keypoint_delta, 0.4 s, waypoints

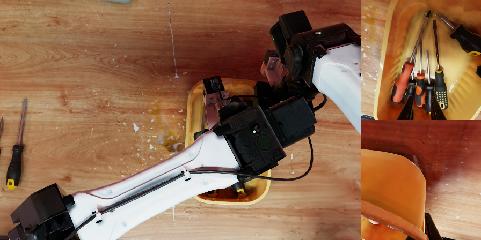R 176 715 128, -20 94 -27, 98 20 -5, 4. L 82 669 76, -3 99 13, 97 0 24, 21. Camera 763, 1 98 18, 100 -1 0

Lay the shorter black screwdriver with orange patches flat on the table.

R500500500504501500496499500 L501503499494500497503500499
